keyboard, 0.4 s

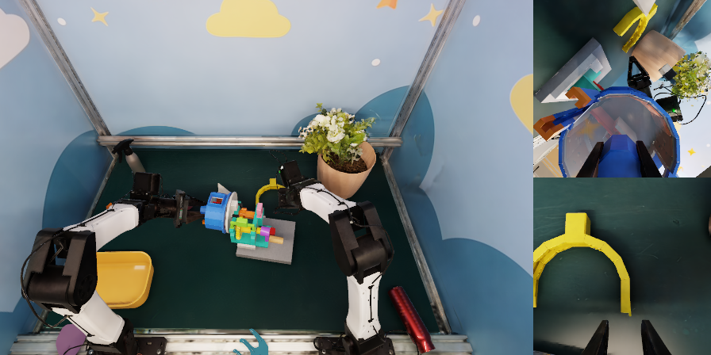R 94 839 581, -1 87 50, 100 0 3, 32. L -189 748 482, 90 38 21, 14 -71 69, 30. Camera 898, 0 77 63, 100 0 0

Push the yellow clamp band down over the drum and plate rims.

R> x1 L> x30
